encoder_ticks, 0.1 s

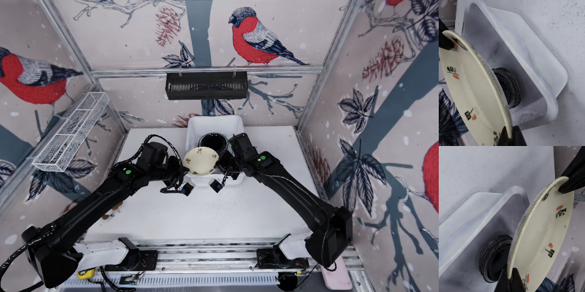R joints 34 79 74 -41 -17 -109, 289 -48 250, 36 63 -69, 33 60 72, 4. L joints -34 71 67 -39 13 100, 276 75 249, 47 -56 -68, -45 52 -73, 4. Camera -121 -63 877, 64 1 -77, -1 -100 -2
2436,2950,2895,1582,1849,803,4,1660,2859,2813,1601,2192,3187,4

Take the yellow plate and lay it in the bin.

2435,2950,2896,1580,1850,804,0,1661,2856,2811,1602,2190,3189,38
